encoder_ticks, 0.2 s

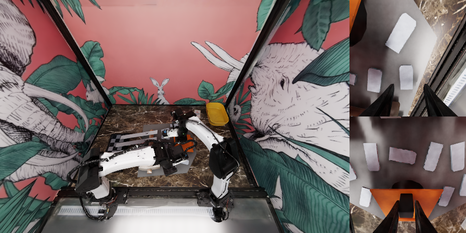R joints 31 108 93 -70 -11 -65, 307 -84 126, -2 20 -98, 99 11 0, 24. L joints -67 104 82 -59 -1 0, 143 -41 97, 5 -14 -99, -93 -37 1, 54. Camera -43 -67 796, 64 1 -77, 3 -100 1
2406,3281,3111,1253,1924,1303,24,1283,3236,2983,1381,2037,2047,54

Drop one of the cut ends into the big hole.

2303,3225,3066,1260,1753,1206,10,1283,3236,2983,1381,2037,2047,54
